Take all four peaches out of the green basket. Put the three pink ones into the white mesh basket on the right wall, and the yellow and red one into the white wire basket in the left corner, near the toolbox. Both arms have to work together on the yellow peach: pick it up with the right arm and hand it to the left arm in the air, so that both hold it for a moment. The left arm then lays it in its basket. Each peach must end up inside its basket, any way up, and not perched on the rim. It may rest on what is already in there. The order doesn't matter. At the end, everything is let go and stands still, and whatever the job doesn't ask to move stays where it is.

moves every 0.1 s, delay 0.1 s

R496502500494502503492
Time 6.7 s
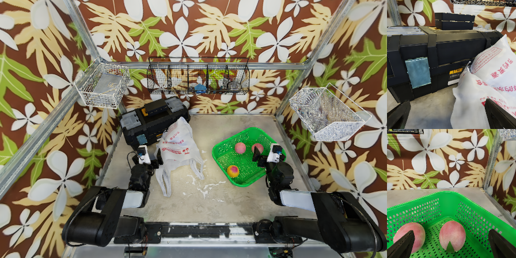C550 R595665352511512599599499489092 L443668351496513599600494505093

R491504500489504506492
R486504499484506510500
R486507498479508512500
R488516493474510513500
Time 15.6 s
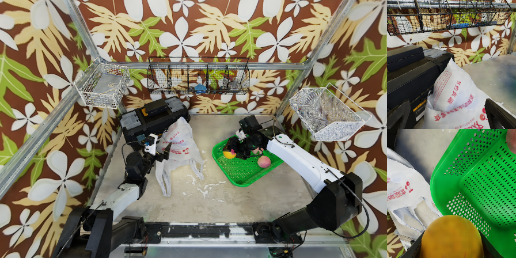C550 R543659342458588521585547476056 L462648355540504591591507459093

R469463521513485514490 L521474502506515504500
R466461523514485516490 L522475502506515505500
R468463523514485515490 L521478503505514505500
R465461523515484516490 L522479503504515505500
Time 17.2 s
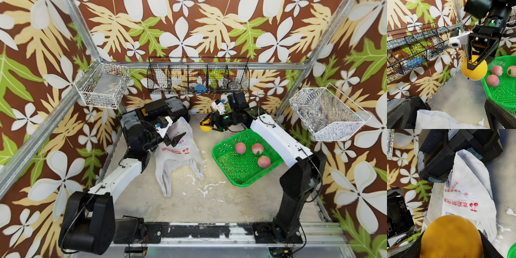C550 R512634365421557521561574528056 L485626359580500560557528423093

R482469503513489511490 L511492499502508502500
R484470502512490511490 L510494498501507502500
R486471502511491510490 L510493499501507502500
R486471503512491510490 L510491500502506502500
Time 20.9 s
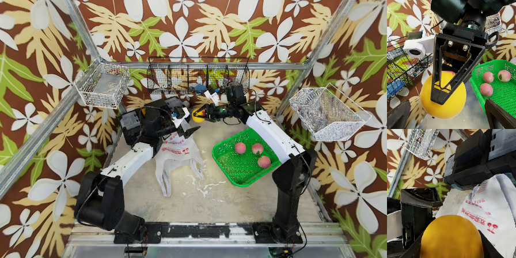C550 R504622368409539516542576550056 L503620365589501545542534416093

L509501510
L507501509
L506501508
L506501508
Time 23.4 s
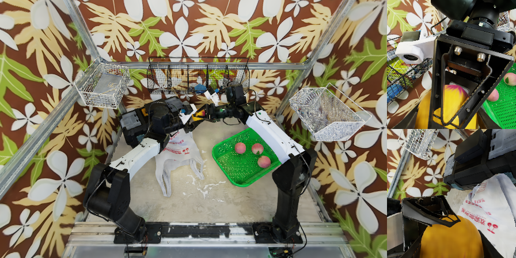C550 R503622368409539516542576550056 L509620369588502547544533417054

hold
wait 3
R501499500500500500529
R501500500500500500529
R500500500500500500525
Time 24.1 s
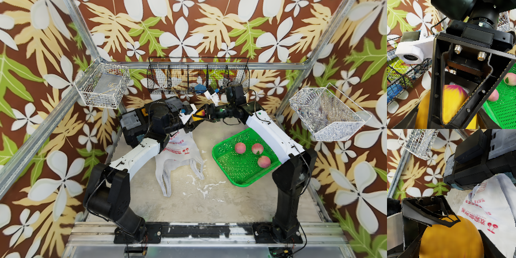C550 R503622368409539516542576549071 L509620369588502547544533416054

hold
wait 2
R509498499500502498500 L488499495499496498490
R517497497501503495500 L476498490498493497490
R524500496501504492500 L464496485497489495490
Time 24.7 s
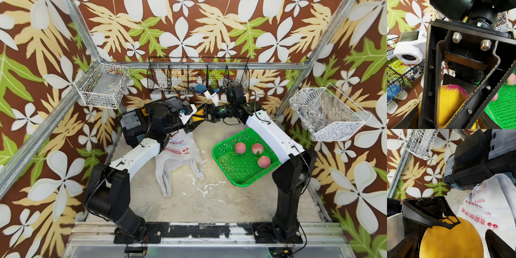C550 R504622368410540516542576549084 L509622368588503547543532416054

R529500493502505491500 L454485485498485493490
R531496493503505491500 L455478487499485492490
R538501495504507488500 L454471491500483490490
R539505494504507487500 L454473494498481489490
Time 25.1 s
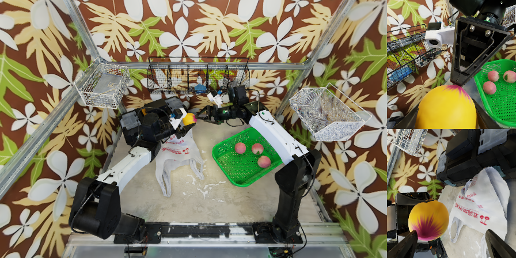C550 R509625367414547519550573547084 L497621364582503557554526420054

R532506491504505489500 L462483497496483490490
R534508490504504488500 L461485501494481490490
R537510491505504487500 L458485504493478489490
R530505493504504490500 L465490503493482491490
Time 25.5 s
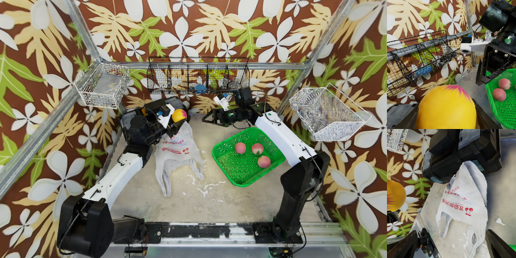C550 R518630367421556524560566544084 L485614364572497569568520430054

R532508493504504489500 L463489504493480490490
R533511492505504488500 L460489506491479489490
R528507492504503490500 L467492505492482491490
R531509493505503489500 L463486505493480490490
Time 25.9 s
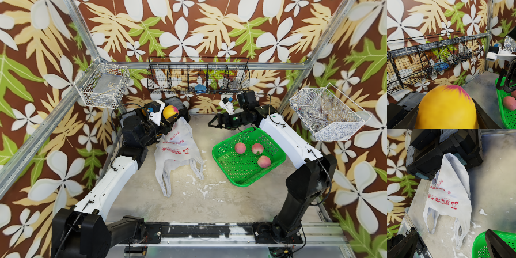C550 R527637366428564527569559542084 L476611366558497581581510442054

R532511494505503488500 L460479505494478489490
R526508493504503491500 L466478504496482491490
R529509495505503490500 L462475503496480491490
R531511495505503489500 L459476503495478490490
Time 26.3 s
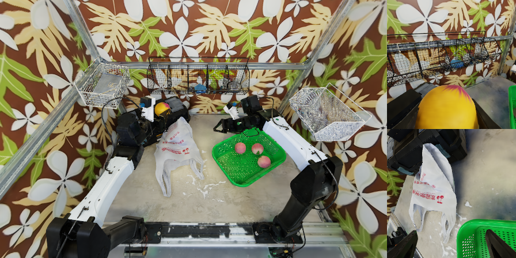C550 R534644365436571530576552539084 L467608368544500590590500456054

R526505495505503491500 L466481502496482491490
R527507497506503490500 L462479501496480490490
R529510497507503489500 L458479501495478489490
R525506497506502491500 L465481500496482491490
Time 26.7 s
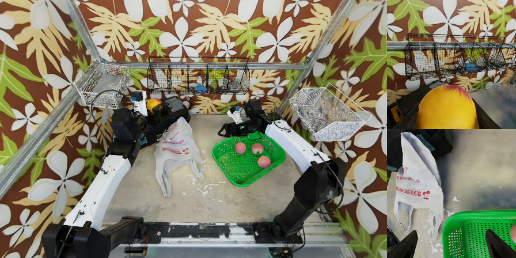C550 R541651363444577532582544537084 L458603370528503596596492472054

R528509498506503490500 L462480501496480491490
R530511499506503488500 L459484503494478490490
R524507498505502490500 L466489502495482492490
R527508498505503489500 L462489504494480491490
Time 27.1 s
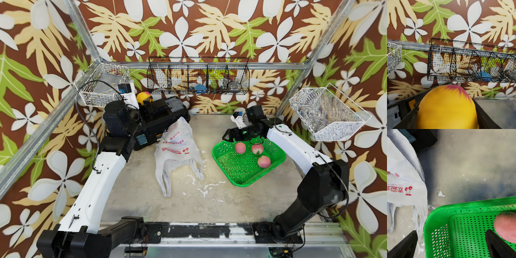C550 R549658362453582534587535534084 L449596371511505599598484490054

R530511499506503488500 L459492504492478489490
R525508497505503490500 L466493504493482491490
R528509498505503489500 L462491502494480491490
R529509500506503488500 L460493502492479490490
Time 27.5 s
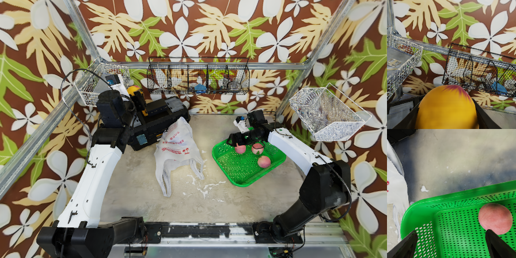C550 R555665361463586535591526532084 L439591374495510599597477507053

R525505499505502490500 L466494502494482492490
R526506499505503489500 L467495501494482492490
R524504500505502489500 L470499499493483492490
R525505498504503489500 L469496500494483492490
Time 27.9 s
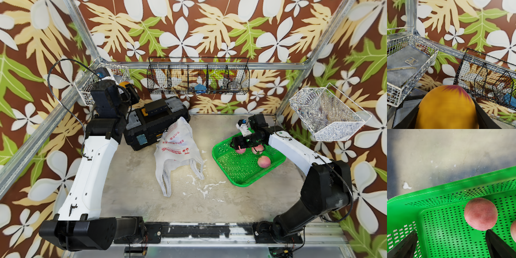C550 R562671361472589537594517530084 L431587376481516597593471523053

R521501499504502492500 L474499498496486494490
R519498500504502493500 L478502497496488495490
R516496499504501493500 L482502497496490496490
R515496499504501493500 L483498499497490496490
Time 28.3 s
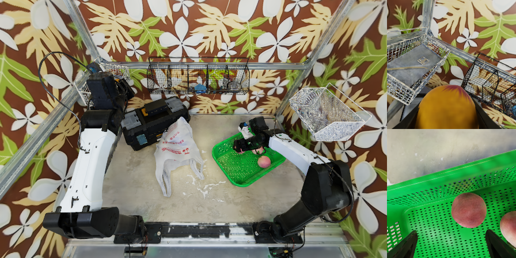C550 R567675360480590538596509528084 L425586376472521594588467534053

R514496498504501494500 L484498498498491497490
R514496498503501494500 L484499497498491497490
R514495498503501495500 L484500497498492497490
R513495499503501495500 L485499498498492497490
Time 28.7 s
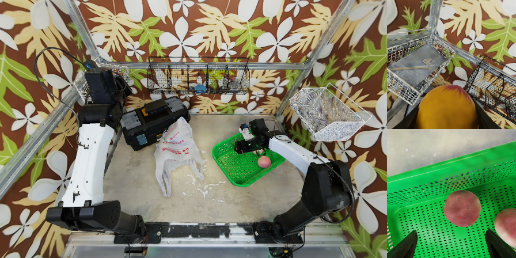C550 R569677360484591539596505527084 L422584377467524591585466540053

R512495498503501495500 L487499498499493497490
R509493498503501496500 L490500498499494498490
R507491499503501497500 L491501497500495499490
R506490499503500498500 L492501498500495499490
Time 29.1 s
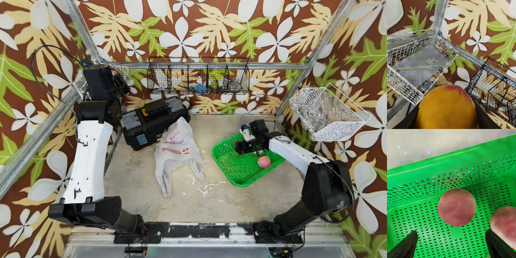C550 R571679360488591539596502526084 L421584377465526590583465543053

R505489499 L492500498501496499490
R505490498 L493500498501496499490
R504491498 L493500498501496499490
R503496498 L494500499501497500490
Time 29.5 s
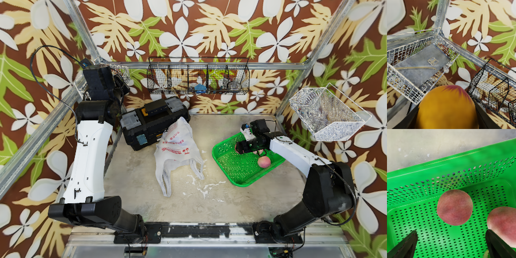C550 R572677360488590542596500526084 L420584377463526589583465544053

R502501498 L496500499
R501503497 L498500500
R501503498
R500502498
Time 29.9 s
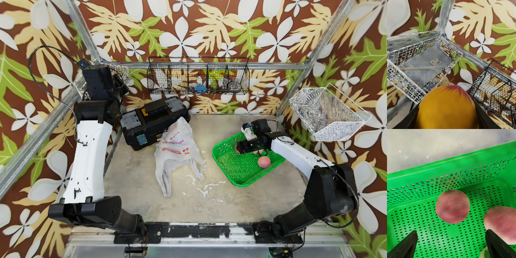C550 R572676360489590542596499526084 L419584376461526588582465546053

hold
hold
L501498500
L501498500
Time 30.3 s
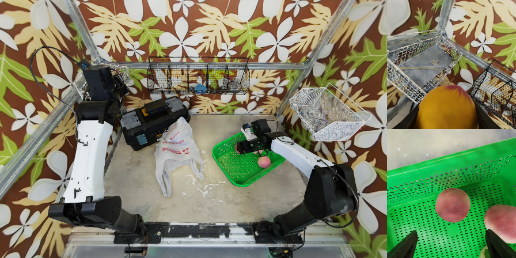C550 R573676359489590542596499527084 L419584377461526588581465546053

hold
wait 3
R499505503 L494499512501498498490
R499509505 L487499526502496497490
R499510505 L486499527503496497490
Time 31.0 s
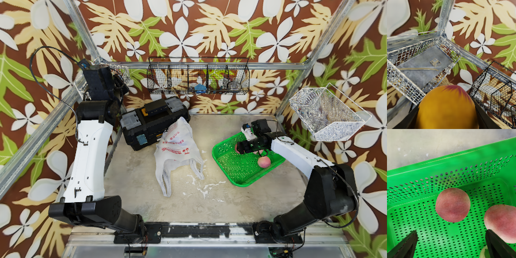C550 R573676359489590542596499527084 L418584378461525588581464546053

R499514507 L483503532503496496490
R499516507 L482502533505495496490
R499517508 L480495537507495496490
R499517508 L479496540509495496490
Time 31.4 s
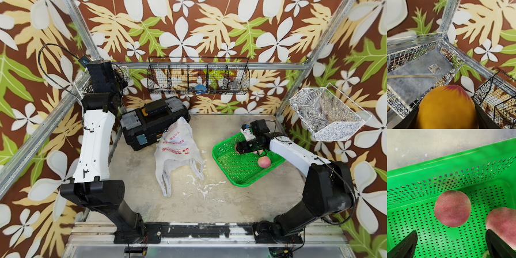C550 R572679361489590541596499526084 L413585389458525587578460549053

R498517509 L477498540510495496490
R498517510 L477499539510495496490
R499518510 L476500539511495496490
R498518509 L476501538511495497490
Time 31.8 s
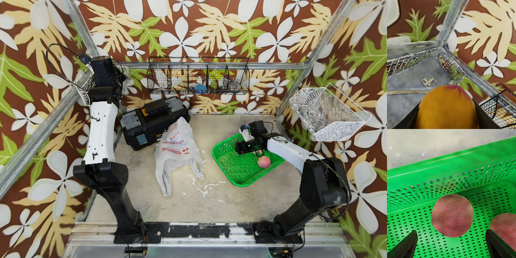C550 R572683362489590541596500526084 L406586402454519587573453549053

R499517509 L477504534510496497490
R499518510 L475512528507495495490
R499518510 L474518522505495494490
R499517509 L477519516503496494490
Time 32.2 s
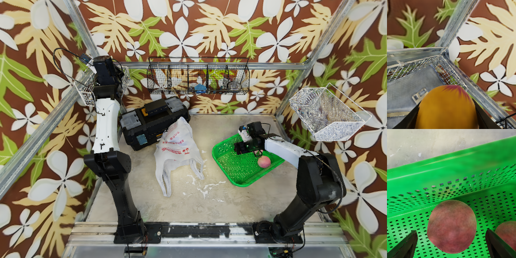C550 R572687365489590541596500526084 L399589412450514586569447549053

R499515507 L481520510501496495490
R499513506 L485518507500497495490
R499512505 L487516505499498495490
R499511505 L488519506498498496490
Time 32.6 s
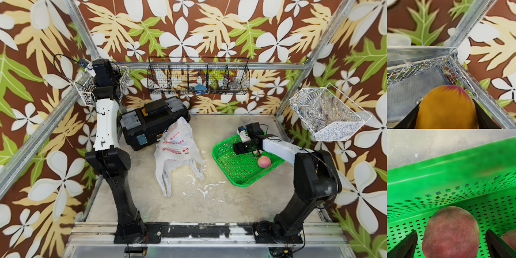C550 R571690366489590542596500526084 L393594414448516584565443551053

R500511504 L489522506497498496490
R500510503 L492521506496499496490
R500509503 L493521505496499497490
R500509503 L493523506495499497490
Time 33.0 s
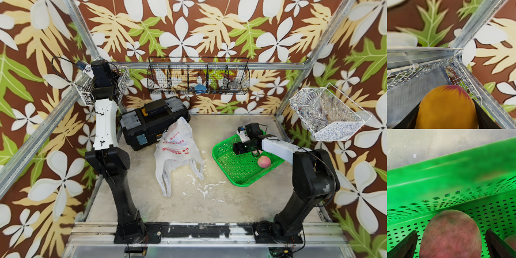C550 R571691367489590542596499526084 L390596415446516583562441552053

R500510503 L493523505495499497490
R500510502 L493523505495499497490
R500508502 L494521504495500497490
R500507502 L496519504495500497490
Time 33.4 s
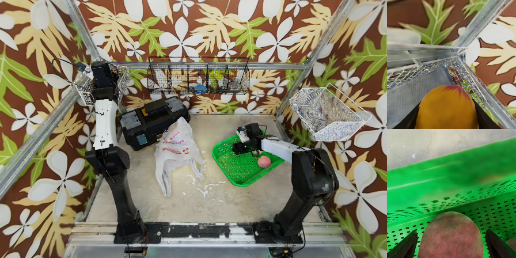C550 R571692367489590542596499526084 L389598415446518582561441553053

R500507501 L497519504495500498490
R500507501 L498518505496500498490
R500506501 L499515504496501498490
R500504500 L499515504496501498490
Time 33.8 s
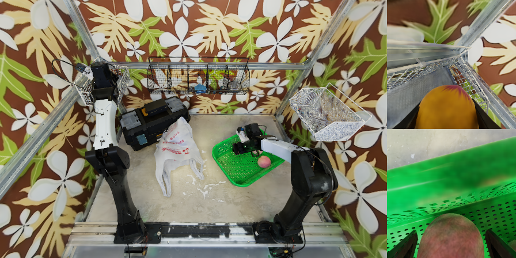C550 R571693368489590542596500526084 L388599415445519582560441554053

L499514504496501499490
L499510503
hold
L501496499
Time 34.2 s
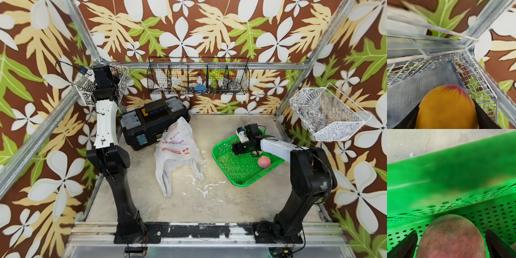C550 R571693368489590542596500526084 L388604416446523581559442556053

L501495499
L500495499
L500495499
L500495499
L500495499
L500497499
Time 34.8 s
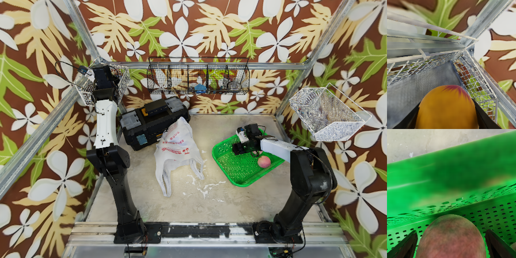C550 R571693368489590542596500526084 L388603416446523581559442556053

L500498499
hold
hold
R500500500500500500460 L500500500500500500524
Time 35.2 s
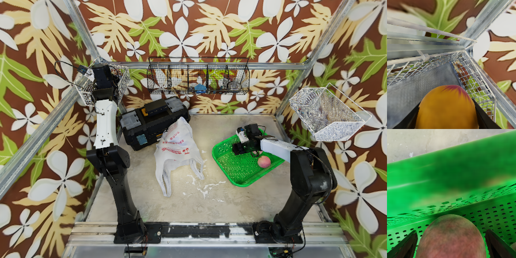C550 R571693368489590542596500526084 L388603416446523581559442556053

R500500500500500500460 L500499500500500500524
R500500500500500500460 L500499500500500500521
R500500500500500500460
R500500500500500500460
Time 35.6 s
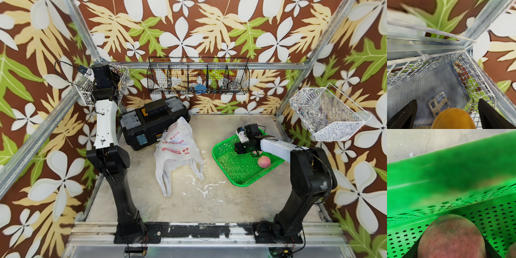C550 R571693368489590542596500526054 L388603416446522581559442556076

R500500500500500500460
L500502500
L500504500
L500505501
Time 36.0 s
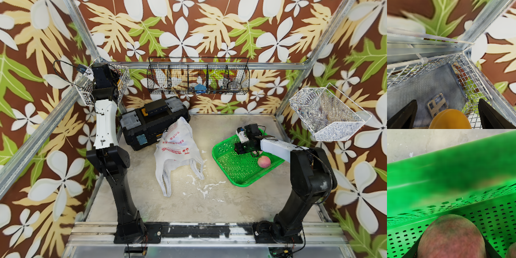C550 R571693368489590542596500526054 L388601416446521581559441555076

L500505501
L500505501
L500504501
L500504501
L500504501
L500504501
L500503501
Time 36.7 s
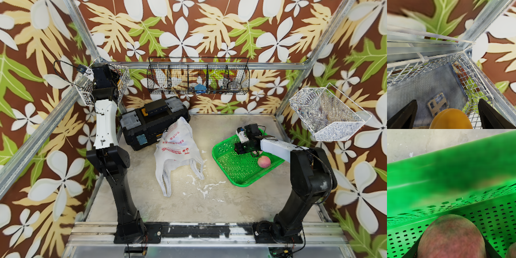C550 R571693368489590542596500526054 L388602416446522581559442555076

L500502500
hold
hold
R501488498500504500490 L504485498504500502500
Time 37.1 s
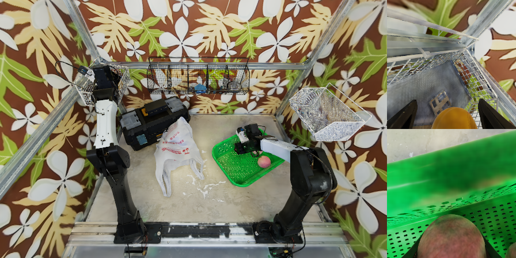C550 R571693368489590542596500526053 L388604416446524581559442556076

R502476496501507499490 L508474497507500504500
R506457496502512498490 L517460494509501507500
R509437499505516498490 L524447490511501510500
R514421506510519498490 L532437475510502510500
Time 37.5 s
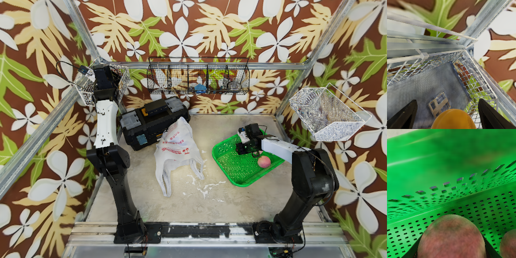C550 R573690366494591540598498520053 L388603417446521581561443555076

R518416509511521498490 L537431462508503510500
R515441504508516499490 L525439464508501508500
R517453503506515499490 L518446460507501506500
R519460501504514499490 L513462460503500505500
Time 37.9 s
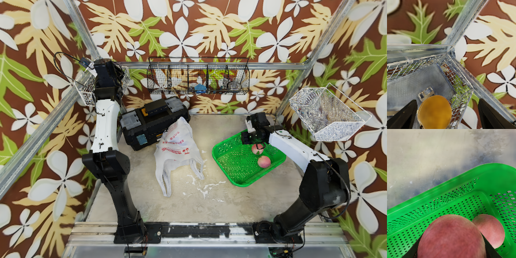C550 R577670370502587550600495505053 L398590410448514584568446550076

R522452505506515499490 L514475457498501504500
R518456507508512499490 L511476466500501503500
R520456506509512499490 L513477467500501503500
R521455505509512499490 L514481468499501503500
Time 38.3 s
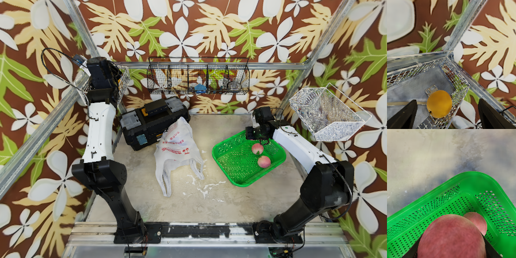C550 R582662371509586551600493494053 L400584400448513585570449551076

R525446509511514499490 L515487466497502503500
R520452508510511499490 L511488473498501502500
R521454506510511499490 L507487480
R523455504510512499490 L505489488
